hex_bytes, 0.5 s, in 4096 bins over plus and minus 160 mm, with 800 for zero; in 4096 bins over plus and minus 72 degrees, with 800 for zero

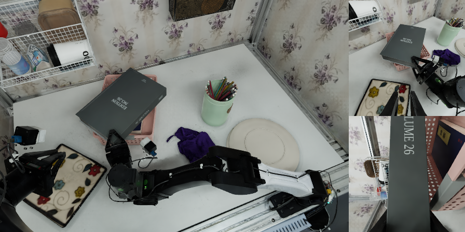R -192 657 366, -34 -2 94, -2 100 1, 44. L -277 508 233, 29 50 81, 95 -2 -33, 15. Camera 779, 0 83 56, 100 0 0

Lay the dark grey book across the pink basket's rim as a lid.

8088087FA8007FB7FEFFF800800800800800800D0D
